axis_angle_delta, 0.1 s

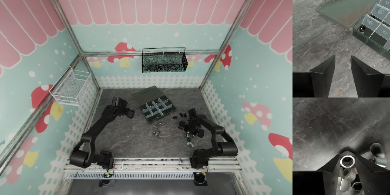R 217 -306 16, 1 1 -100, -43 -90 -1, 19. L 355 195 156, 61 -29 -74, -42 -91 1, 23. Camera -128 38 895, 64 0 -77, -1 -100 0

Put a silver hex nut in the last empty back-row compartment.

right position: 0.0 0.0 0.7; rotation: 0.00 0.34 -0.94 0.5; gripper: 0.0
left position: 0.0 0.0 0.0; rotation: -0.41 -0.91 -0.02 0.1; gripper: 2.4
